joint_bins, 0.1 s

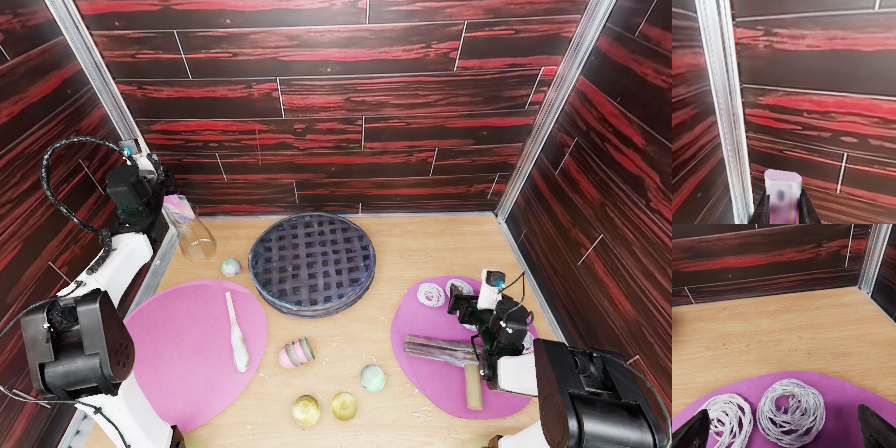R joints -11 89 17 57 -9 4, 377 -344 100, 96 -2 -26, -4 -99 -9, 94. L joints 12 105 87 20 -4 -1, 565 436 358, 96 28 3, 27 -96 1, 19. Camera -75 -27 796, 70 3 -71, 2 -100 -3

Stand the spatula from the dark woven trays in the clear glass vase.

128 128 128 128 128 128 255 128 128 127 130 128 128 0
